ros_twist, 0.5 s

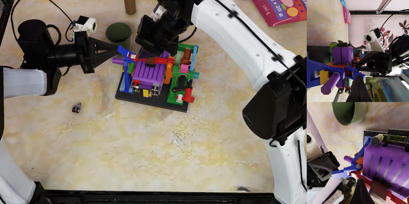R 376 50 167, -4 55 -83, -16 -83 -54, 0. L 388 123 167, 17 -99 -4, 0 -4 100, 0. Camera -2 12 712, 41 1 -91, 1 -100 -1

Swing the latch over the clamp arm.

right_twist: {linear: {x: 0.000, y: 0.000, z: 0.000}, angular: {x: 0.00, y: 0.00, z: 0.00}}
right_gripper: {position: 0.000}
left_twist: {linear: {x: -0.002, y: -0.018, z: 0.018}, angular: {x: 0.00, y: 0.00, z: 0.01}}
left_gripper: {position: 0.000}
